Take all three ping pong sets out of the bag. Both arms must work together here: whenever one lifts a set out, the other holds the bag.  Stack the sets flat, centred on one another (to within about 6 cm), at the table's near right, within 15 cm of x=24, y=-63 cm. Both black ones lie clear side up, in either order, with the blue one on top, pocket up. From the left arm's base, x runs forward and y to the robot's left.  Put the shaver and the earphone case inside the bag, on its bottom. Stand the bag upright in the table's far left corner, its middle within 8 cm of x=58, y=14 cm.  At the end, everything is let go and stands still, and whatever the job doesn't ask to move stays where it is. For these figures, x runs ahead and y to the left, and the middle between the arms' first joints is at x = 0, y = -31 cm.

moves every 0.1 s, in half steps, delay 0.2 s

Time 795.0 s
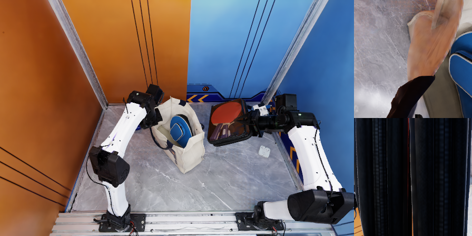C549 R563642362428555543548584474041 L465660379496595531592491538005

R515452441538482523490 L505500503
R518464437534482525490 L504500505
R518482445534486520490 L502500504
R505496453537484520490 L502500504
R497504457539482521490 L502500504
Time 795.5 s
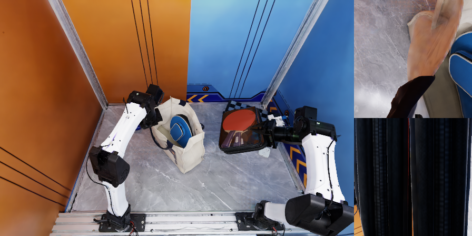C549 R575645353428552547543586470041 L465660379496595531592491538005

R493506467539484521490 L502500504
R492506476543486522490 L502500504
R494512484543488522490
R488490492542492520490
R492492497542494520490
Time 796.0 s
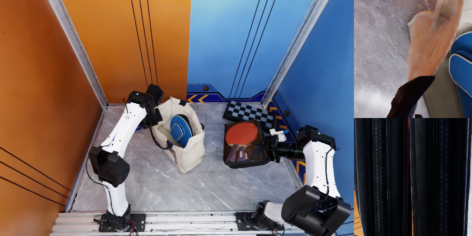C549 R580661344426552543543586472041 L466660379496595531592491537005

R496500502541496522490
R503518499538500523490
R499502504535500523490
R500504507535502523490
R503508509534502520490
